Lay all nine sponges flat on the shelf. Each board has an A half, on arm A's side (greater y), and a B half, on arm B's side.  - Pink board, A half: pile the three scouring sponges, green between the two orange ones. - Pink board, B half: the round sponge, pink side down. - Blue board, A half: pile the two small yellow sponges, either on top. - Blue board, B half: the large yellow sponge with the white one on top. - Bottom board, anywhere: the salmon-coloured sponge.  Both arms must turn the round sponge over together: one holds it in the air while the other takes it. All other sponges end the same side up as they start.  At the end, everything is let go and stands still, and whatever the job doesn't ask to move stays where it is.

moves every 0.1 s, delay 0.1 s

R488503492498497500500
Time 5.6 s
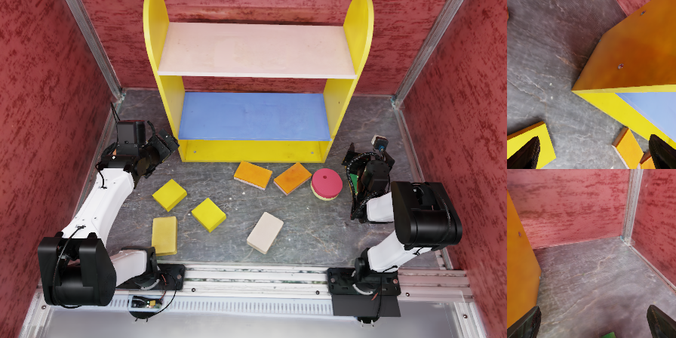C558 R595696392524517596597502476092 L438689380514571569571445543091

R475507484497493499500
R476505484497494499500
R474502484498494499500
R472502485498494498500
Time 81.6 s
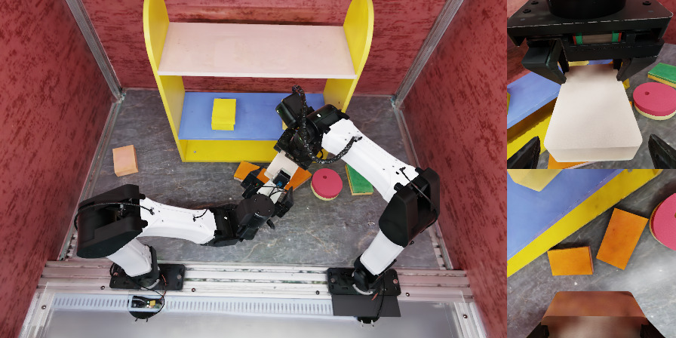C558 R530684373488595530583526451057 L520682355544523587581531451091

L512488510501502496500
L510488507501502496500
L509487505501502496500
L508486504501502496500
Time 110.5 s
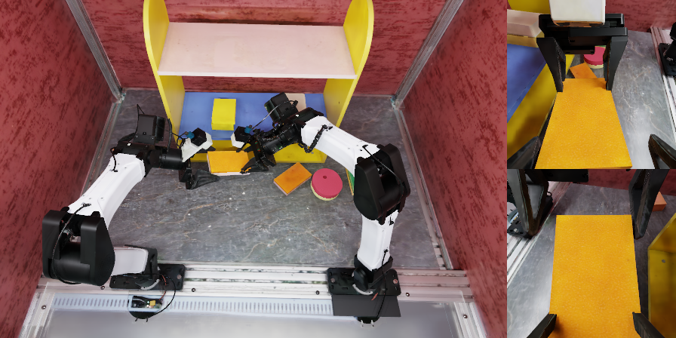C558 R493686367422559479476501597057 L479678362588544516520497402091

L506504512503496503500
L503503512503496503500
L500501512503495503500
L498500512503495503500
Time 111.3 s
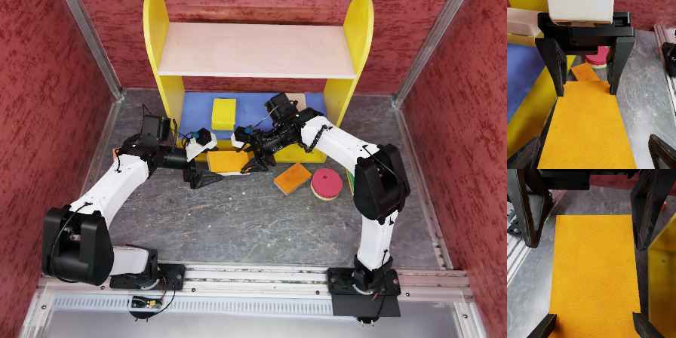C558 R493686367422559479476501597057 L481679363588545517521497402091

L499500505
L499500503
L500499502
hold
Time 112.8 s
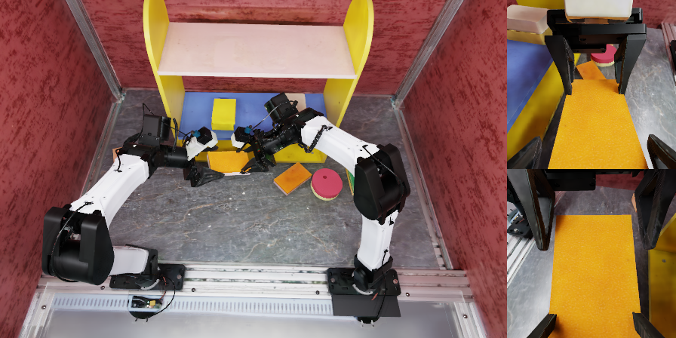C558 R494686367422559479476502597057 L480679365586547521524499403089

L500498501501500500486
L500498501501500500486
L500498501501500500486
L500499500500500500486
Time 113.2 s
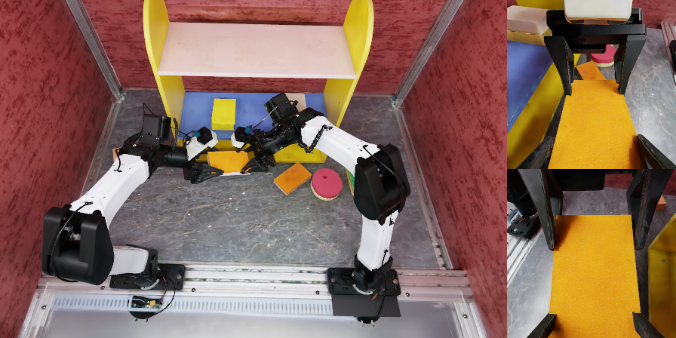C558 R494686367422559480476501597057 L480679365586547521524499403066

L500499500500500500486
L500499501500500500486
L500499501500500500486
L500499501500500500493
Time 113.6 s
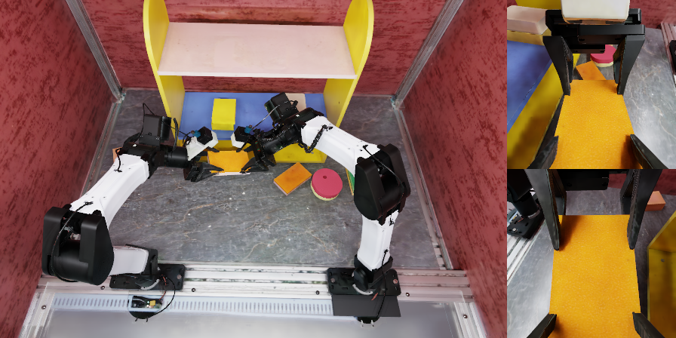C558 R494686368422559480476501597057 L480679365586547520524499403057

R500500499499499500535 L500499501500500500493
R500500499499499500535 L500500501500500500493
R500500499499499500522
L500503499
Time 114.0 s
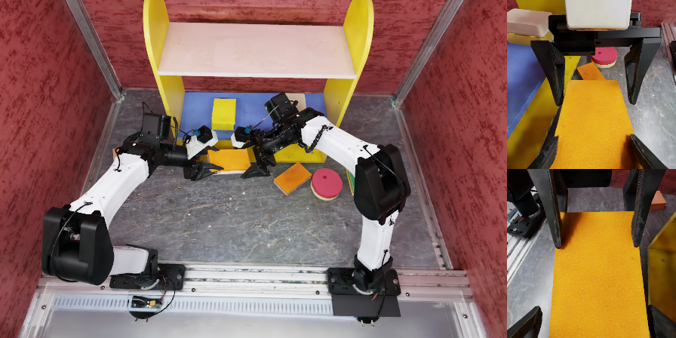C558 R494686367422559480476502597090 L480678366586546521523500403057

R512491504 L500503499
R523482507 L500503499
R521481507 L500502499
R526481506 L500488498500494501490
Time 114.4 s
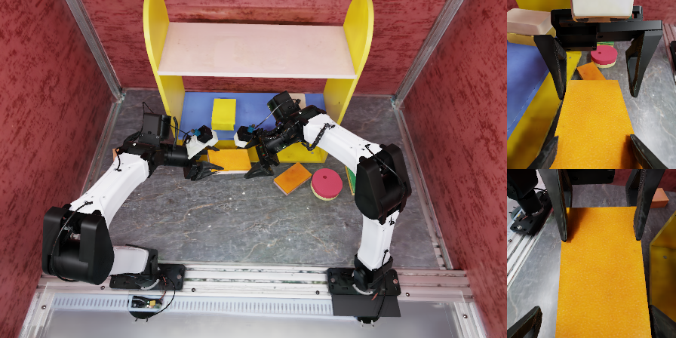C558 R497684368423560479476502597090 L480678366586546521523500403057

R528484499499500502500 L500475497500489502490
R533489493497504501500 L499460496501484503490
R535492489497509501500 L498450497502480503490
R532499485495510500500 L496455499501480503490
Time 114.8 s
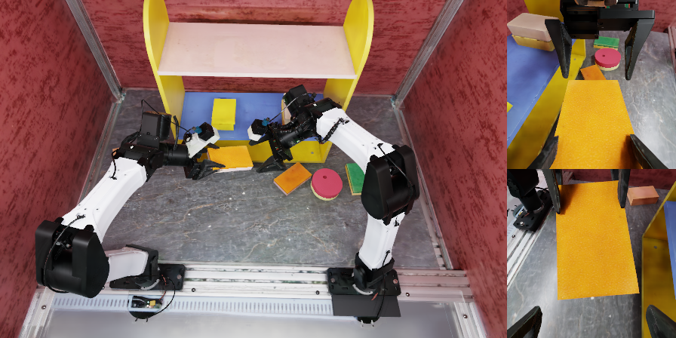C558 R506681369422560482479503598090 L481671364583547528531502405057

R528497487496513499500 L495460499498478503490
R526494494497517498500 L493464499496476503490
R523494497497518497500 L492467499497477503490
R524492500498520496500 L490462499499476502490
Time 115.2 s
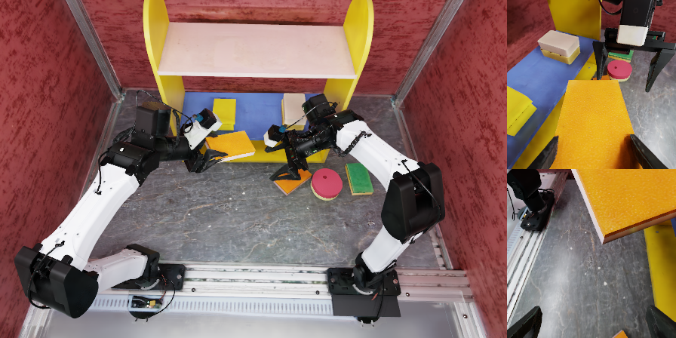C558 R516679362421560488490506599090 L483657363576549542546504412057

R524492502498522495500 L488460500500474501490
R523496503498521495500 L488464501500476501490
R524494504498522495500 L486461502501475500490
R524494504498524495500 L485460503501474500490
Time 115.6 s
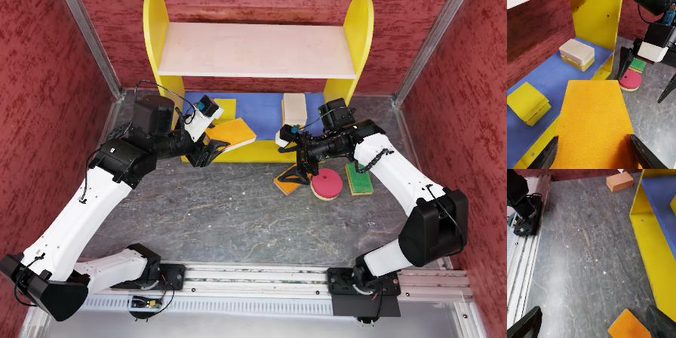C558 R522674359421562502508506600090 L483645361567549556561505421057

R523496505498522496500 L486463503502476500490
R524495504499523496500 L485463506502475499490
R525495505499525496500 L483465509502472499490
R522497506499523496500 L483468509502475499490
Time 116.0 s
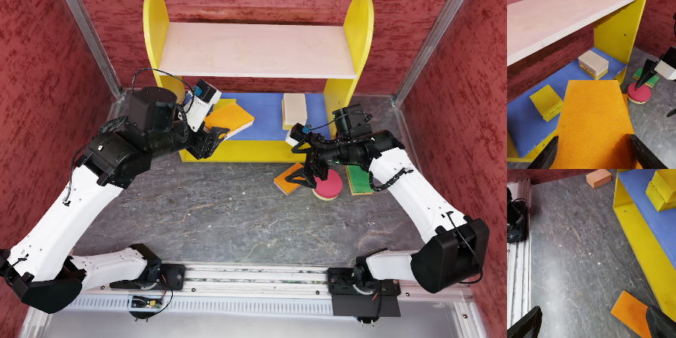C558 R529670357425564516526506596090 L483631361557547568575506434057

R525495506499524497500 L482465512504474498490
R527494506499527497500 L478463515505472498490
R524498506499523497500 L480470514505475498490
R527496504499525497500 L481472521506475497490
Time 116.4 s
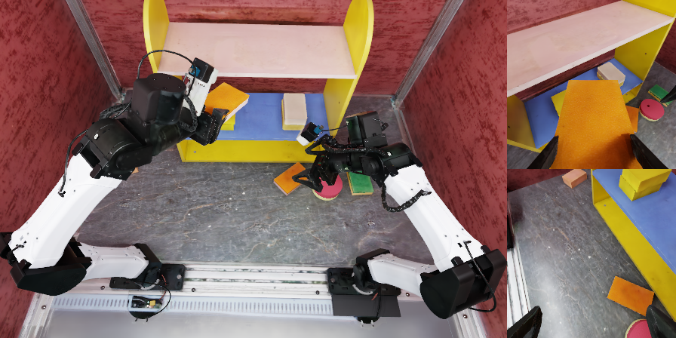C558 R535667355431565531545504589090 L482620363543543579586506450057

R530497503498527497500 L478474528506474497490
R532498501498529497500 L480477539508475496490
R532497501499529498500 L482482544509477496490
R529499503499526498500 L481487543509479496490
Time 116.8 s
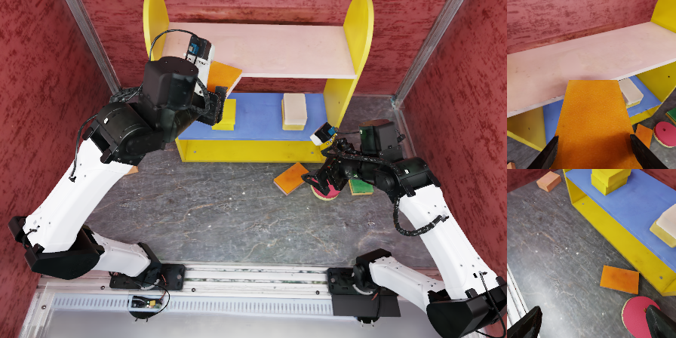C558 R543663353440565546563502578090 L480614371527539588595506468057

R527500504498524498500 L484486545510482495490
R525501504498523498500 L486485545512484494490
R525499503499523499500 L486484547513485493490
R521498505500519499500 L489485535511489494490
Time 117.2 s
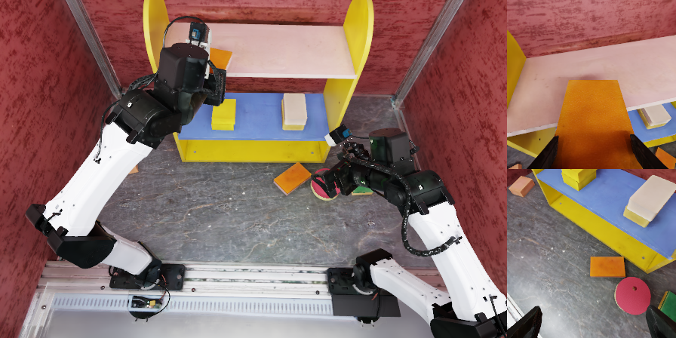C558 R550661350451566557577502564090 L477615385514534593598506484057

R521497505501519499500 L490493536510490496490
R521497506501519499500 L491499538510491497490
R521495505502519500500 L490502540509491497490
R518495506502516500500 L492502533508492498490
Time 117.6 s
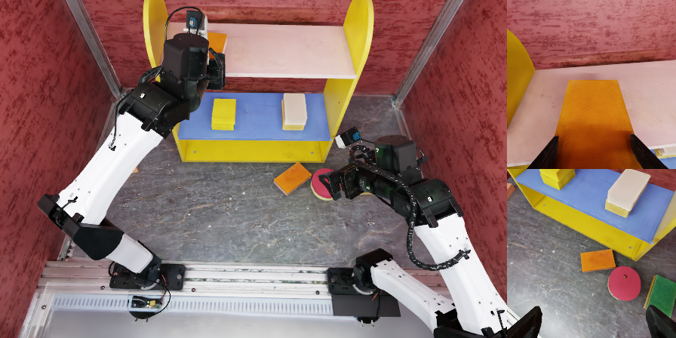C558 R554661349459567563584501553090 L475614395508528596600502491057

R513496508502512500500 L495503524507494499490
R508497509502508500500 L495504516507496499490
R504497510502506500500 L493505514507496499490
R503497510502505500500 L492505513506495500490
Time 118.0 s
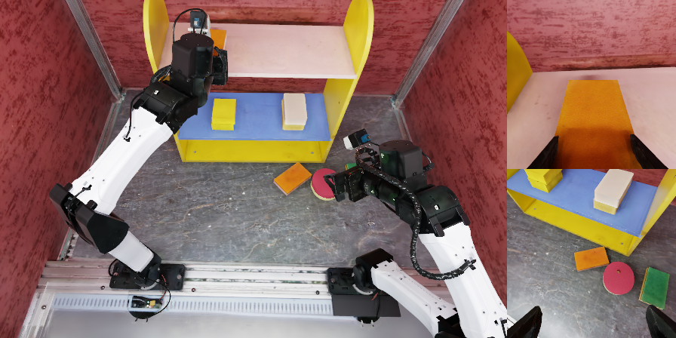C558 R558660347465566567589501546090 L475619404504525597600501496057

R503497510502505500500 L493500510506496499490
R502497510502505500500 L494498506506497499490
R501497510502504500500 L493501505505497500490
R500496509502503500500 L493504503504497500490
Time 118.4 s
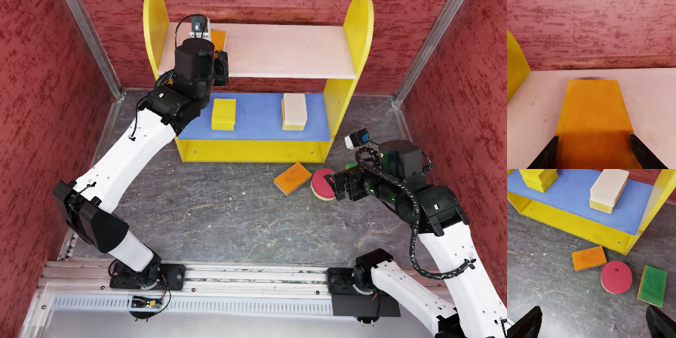C558 R559660348467566567590501543090 L475622406503523597600500497057

R500495507503501501500 L492501501504497500490
R499494504 L492499500504497500490
R499495502 L491498499503497500490
R499497500 L491497498503497500490
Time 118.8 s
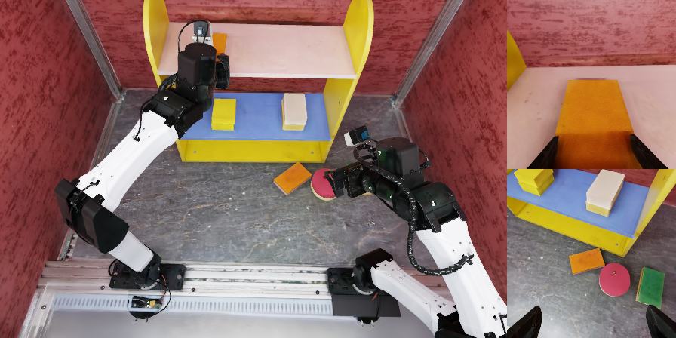C558 R559660350468566569591500541090 L475624407503522597600500497057

R500498499 L491498498502497501490
L491498498502497501490
L490498497502497501490
L490498497502497501490
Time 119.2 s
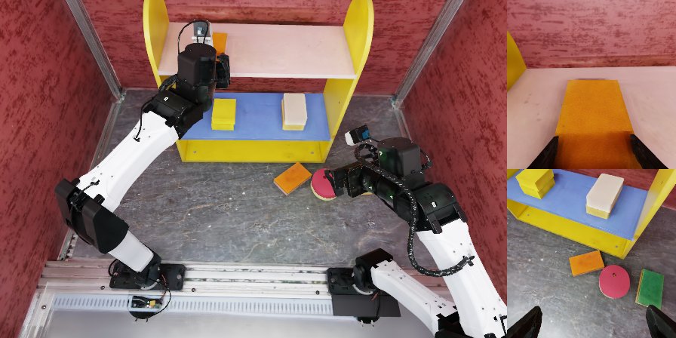C558 R559659350468564570591500541090 L475624408503521598600500497057

L491498498501497501490
L492498499
L495498499
L498498499
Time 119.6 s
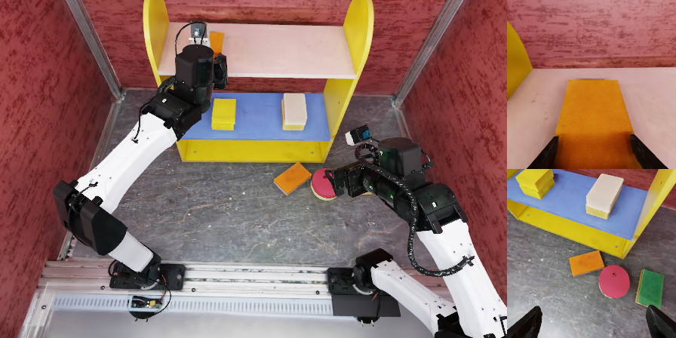C558 R559659350468564570591500541090 L473624407501520598600500499057

L499499498
L500498498
L500498499
L501498499
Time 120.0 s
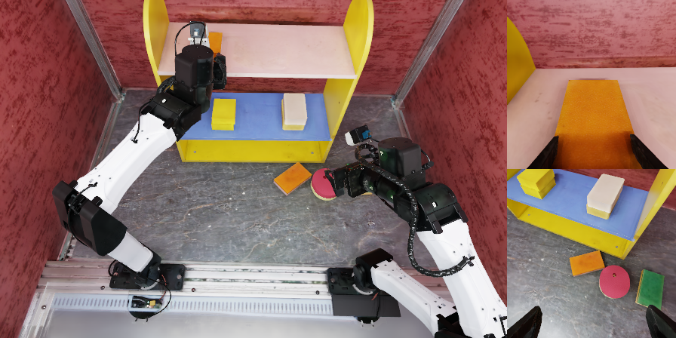C558 R559659350468564570591500542090 L473624407500520598600501500057

hold
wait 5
L501498500500501499536
L501498500500501499536
L501498500500501499522
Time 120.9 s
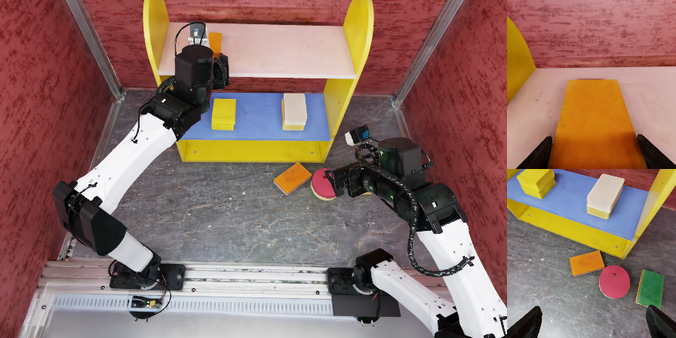C558 R559659350468564570591500542090 L473624407500521598600501500080

L501497500
L501496493
L501495487
L501494481
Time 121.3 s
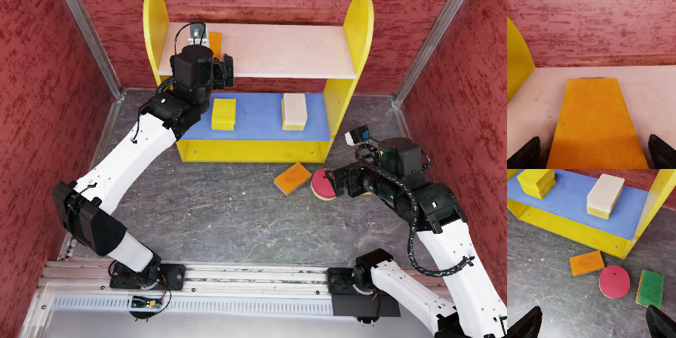C558 R559659350468564570591500542090 L473624407500521598600501500091

L500495479
L500501480
L499508482498498501500
L498513484497497502500
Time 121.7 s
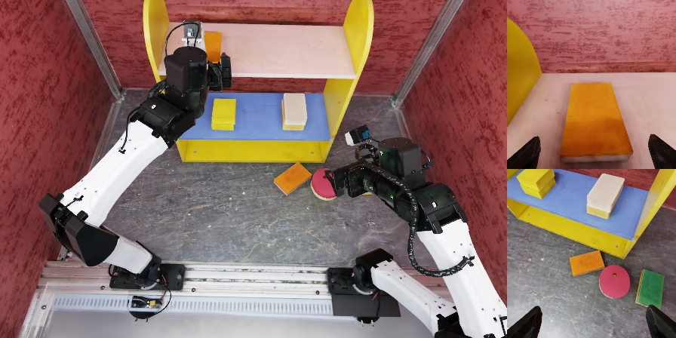C558 R559659350468564570591500542090 L473618399502517598600499498091

L498514484497497502500
L495514484497497501500
L493514483497497501500
L489516483497497501500
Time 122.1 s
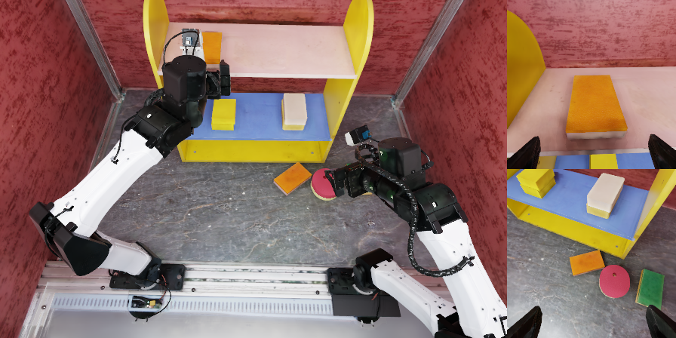C558 R559659350468564569591500542090 L472618393502518598600500498091

L487518483497497501500
L480527484496497501500
L475534485496497501500
L478533490496498501500
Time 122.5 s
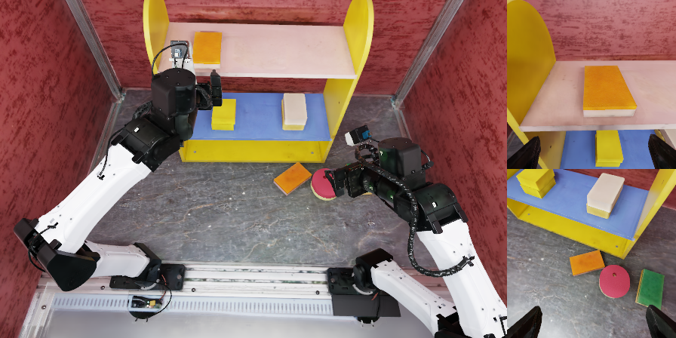C558 R559659350468564569591500542090 L467621386501519598600500499091

L477535496497498500500
L478536501497498499500
L477542502497498499500
L486530504
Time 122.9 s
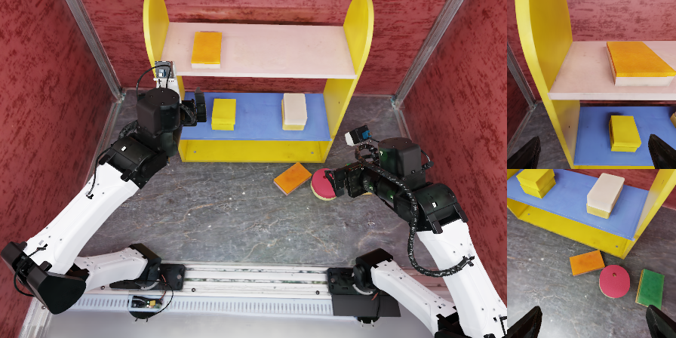C558 R559659350468564569591500542090 L458630383497522598600501502091

L487528504499500498500
L485529506500500498500
L478537505499499498500
L485529505
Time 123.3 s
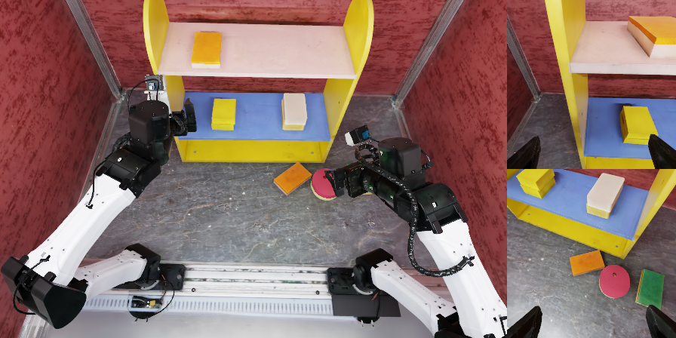C558 R559659350468564569591500542090 L449641382494525597600500506091

L487527505500500499500
L486528506
L479536506500499500500
L485528505
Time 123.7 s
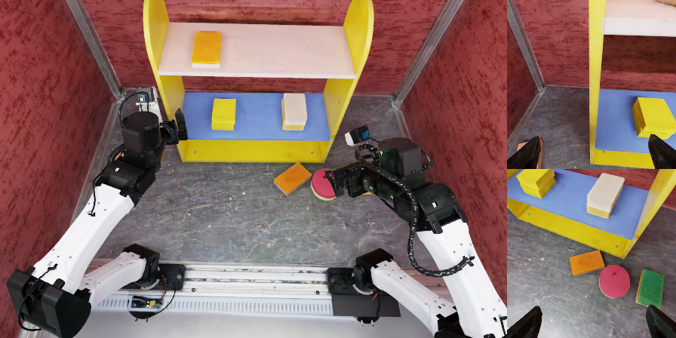C558 R559659350468564569591500542090 L442650382492527596600499509091

L488526505500500500500
L486527505
L478535504501499500500
L484529504
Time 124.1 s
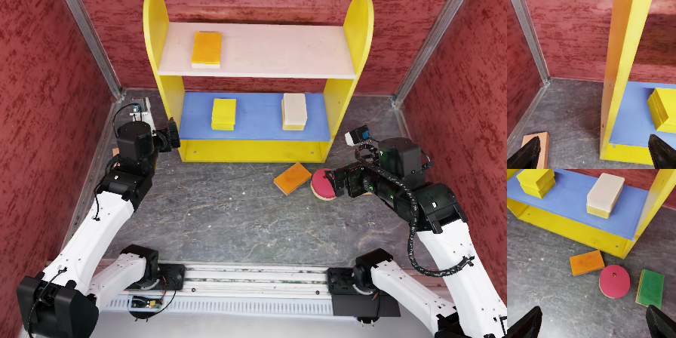C558 R559659350468564569591500542090 L435660382489529595599499512091

L487526505501500500500
L485525505502500500500
L479533504501499500500
L484529504
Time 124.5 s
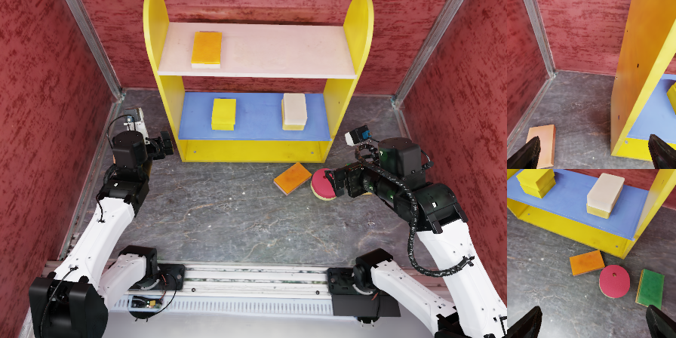C558 R559659350468564569591500542090 L428669382486531594599499515091

L486528505500500500500
L485529506501500500500
L478537505500499500500
L484530503
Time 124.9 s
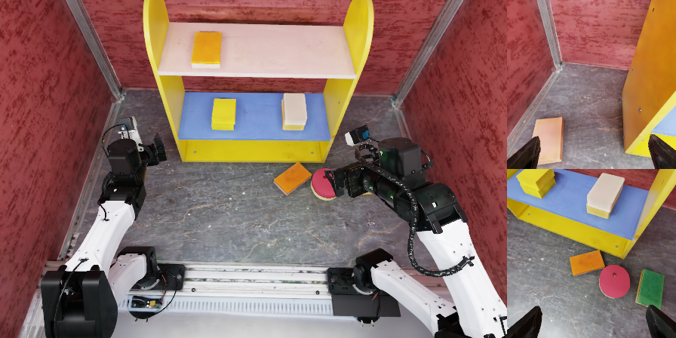C558 R559659350468564569591500542090 L423677382484532593598499518091

L485527503501500500500
L484525504502500501500
L478534502501498501500
L484529501
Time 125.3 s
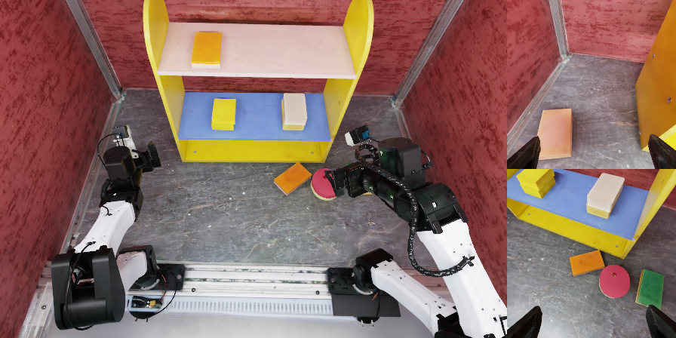C558 R559659350468564569591500542090 L416687382481535592598498521091

L485525500501500501500
L483523501502500501500
L478529499501498501500
L484527498
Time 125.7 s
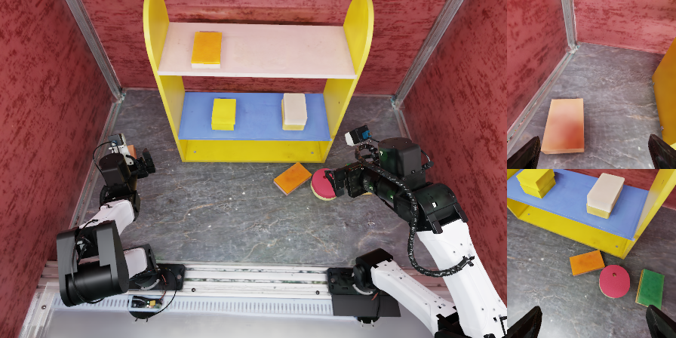C558 R559659350468564569591500542090 L408699382477539589597498525091

L488520498502500501500
L490513499503500502500
L490514498
L491515496501500501500
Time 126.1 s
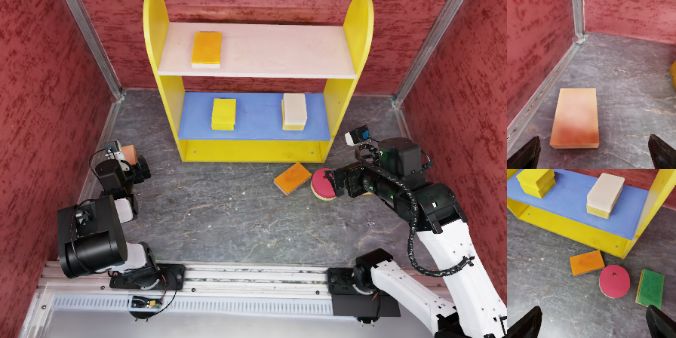C558 R559659350468564569591500542090 L403706381475540588596498528091

L493513496
L495511497
L497511497500501501500
L498512496
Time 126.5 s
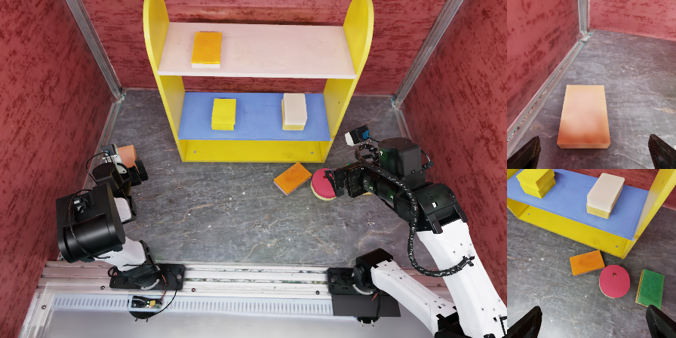C558 R559659350468564569591500542090 L400709381474540588596498529091

L497512495
L497513495499500501500
L499512495
L501509496
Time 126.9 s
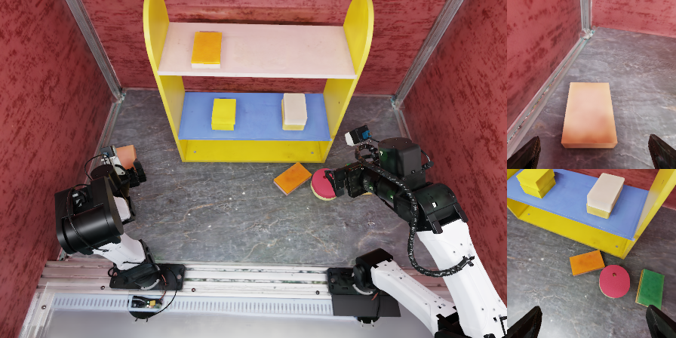C558 R559659350468564569591500542090 L398711381474540588596498530091

L501507496
L501508495
L502508495
L502509495
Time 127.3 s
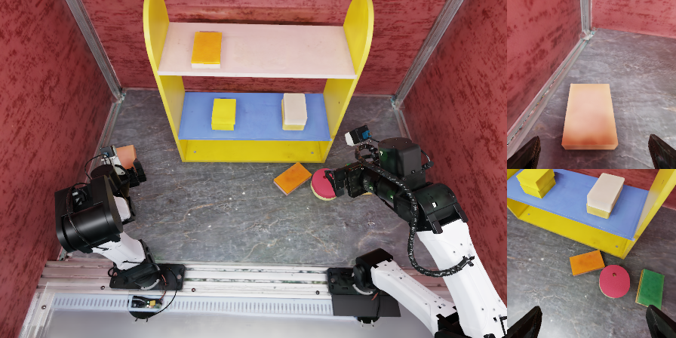C558 R559659350468564569591500542090 L398711381473540588596499529091

L502507496
L501503498
hold
hold
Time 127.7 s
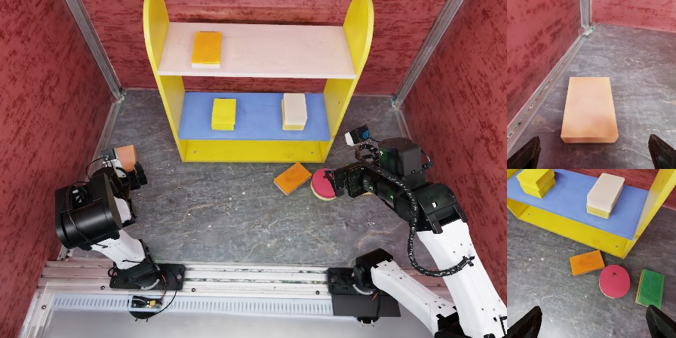C558 R559659350468564569591500542090 L398713380474541587596499529091

hold
hold
L500502499
L496512505499500500494
L493522510498500501494
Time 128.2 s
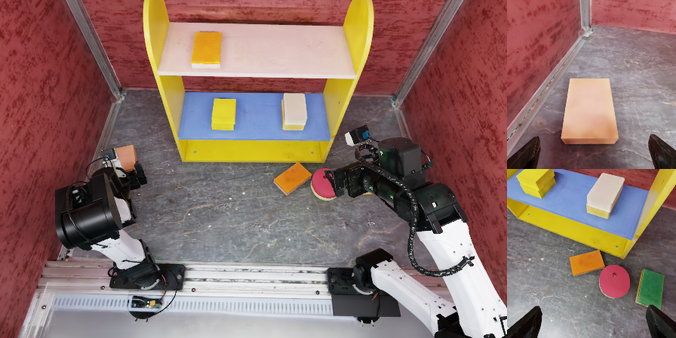C558 R559659350468564569591500542090 L398713380474540588596499529090

L493518510
L491507516503500503500
L489494522508499504500
L489498522507499504500
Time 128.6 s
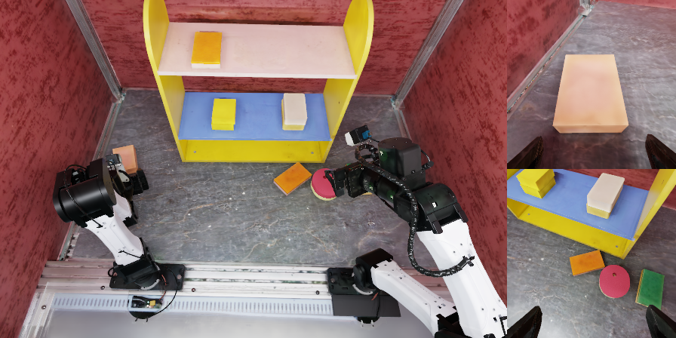C558 R559659350468564569591500542090 L398723380475547585596499529086

L492500518505499503500
L493498516505499503500
L494495514505499503500
L494496513504499502500
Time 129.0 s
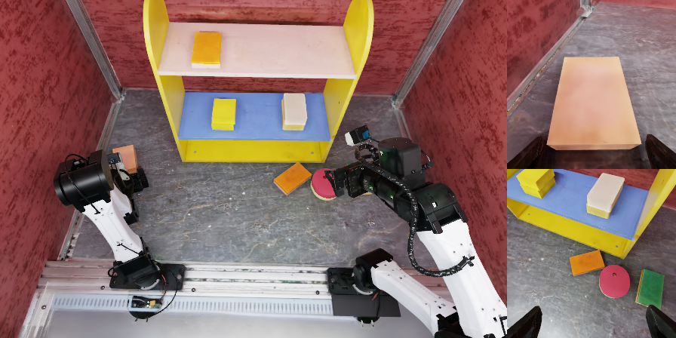C558 R559659350468564569591500542090 L396726384475545586596500529086

L495498512503499502500
L495500512503499502500
L496502511
L496500510
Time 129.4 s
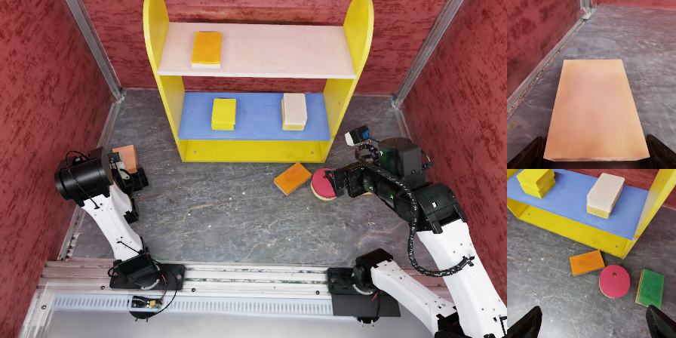C558 R559659350468564569591500542090 L395728386474543586596500529086

L496497509
L497497507
L498497506
L498497506
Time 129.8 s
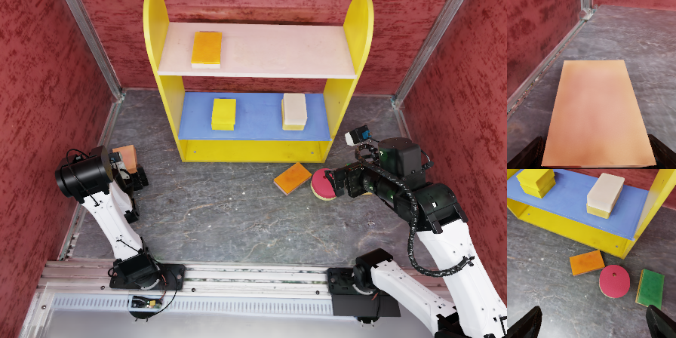C558 R559659350468564569591500542090 L394728386474542587596500529086

L498497505
L498497505
L499498503
hold
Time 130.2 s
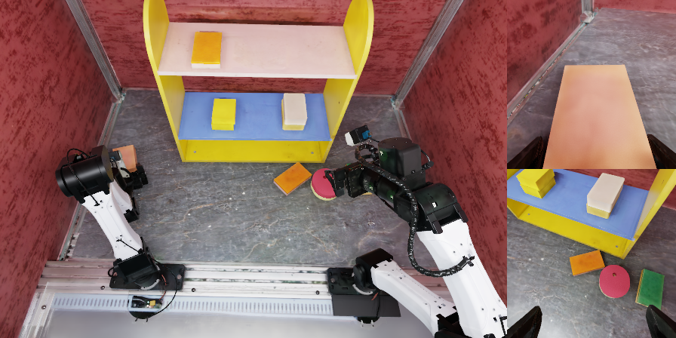C558 R559659350468564569591500542090 L394727388473541587596501529086

hold
hold
hold
L501501499500500499493
L501500499500500499493
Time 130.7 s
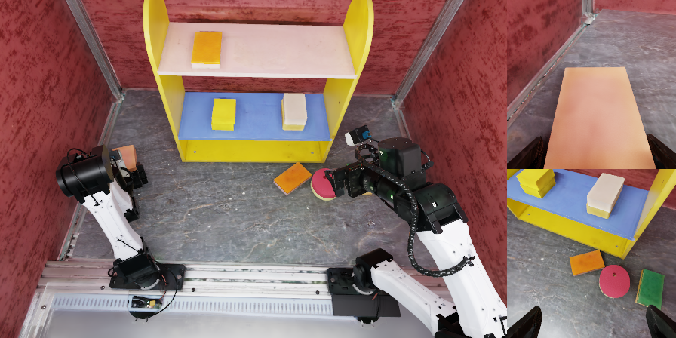C558 R559659350468564569591500542090 L394727388472541587595501530086

L501500499500500499486
L500500499500500499486
L500500499500500500486
L500500499499500500486
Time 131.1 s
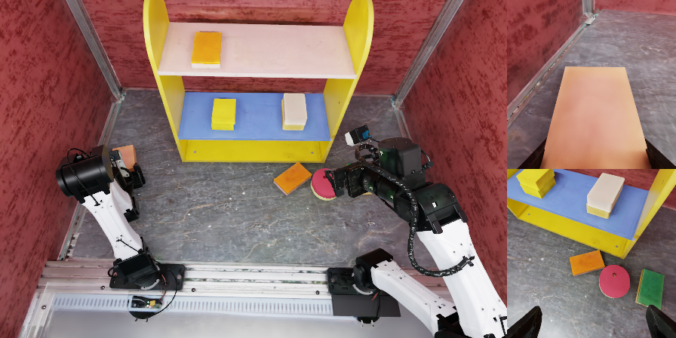C558 R559659350468564569591500542090 L394727388472541587595501530066

L501488499499500500486
L502476498499500500486
L514469493499498501493
L526472488498495501493
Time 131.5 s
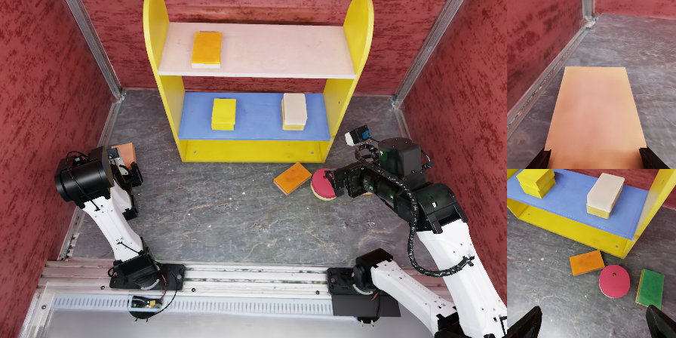C558 R559659350468564569591500542090 L394722389472539588595501530059

L537491480495493500493
L536503475494490500490
L531508472494487501490
L516506478496488501490
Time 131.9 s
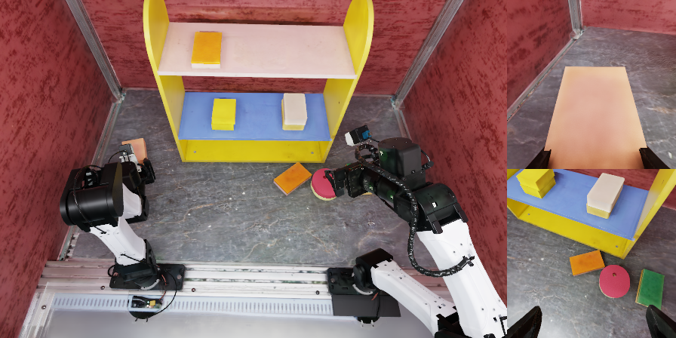C558 R559659350468564569591500542090 L407715386472538588596502530059

L513502479499488502490
L514502477500487503490
L525504473500488504490
L518502478501490503490
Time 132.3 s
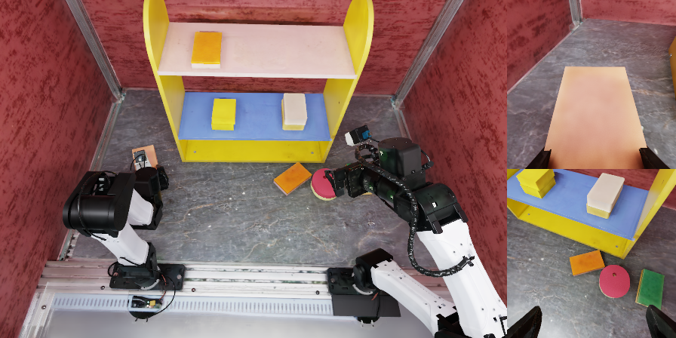C558 R559659350468564569591500542090 L419716380466540585594505535059

L512502477502489503490
L512503475503489504490
L522505472504491504490
L515505477503492504490
